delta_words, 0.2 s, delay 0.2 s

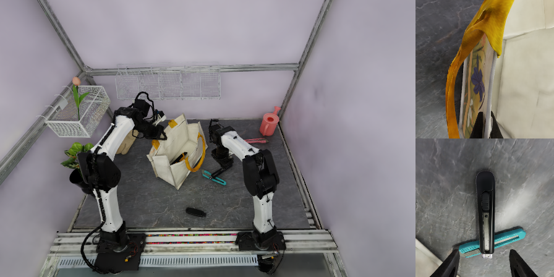R 58 796 468, -1 100 0, 58 0 -81, 57. L -235 687 561, 50 85 18, 84 -41 -36, 5. Camera 878, -1 78 63, 100 2 0

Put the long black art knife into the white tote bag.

R right 2 up 1 near 3 tipaway 0 open 1 L right 0 tipaway 0 close 5
